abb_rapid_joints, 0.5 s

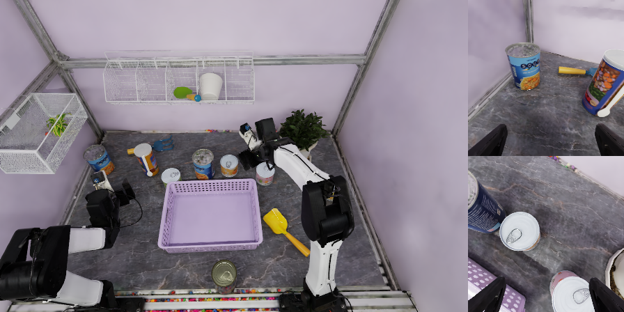R joints 16 111 91 -32 -9 -16, 487 -140 143, 53 30 -79, 54 -84 5, 89. L joints 4 85 19 49 -15 -7, 378 367 114, 91 30 -29, 33 -94 5, 89. Camera -122 -66 874, 64 -1 -77, -2 -100 0
T_ROB_R: MoveAbsJ [16.2,111.3,90.7,-32.4,-8.8,-15.7], vmax, fine, tool0;
T_ROB_R: g_MoveTo 88.8;
T_ROB_L: MoveAbsJ [3.9,85.0,19.0,49.2,-14.7,-6.7], vmax, fine, tool0;
T_ROB_L: g_MoveTo 88.8;

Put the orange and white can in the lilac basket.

T_ROB_R: MoveAbsJ [20.1,128.4,118.6,-54.7,-10.3,-22.5], vmax, fine, tool0;
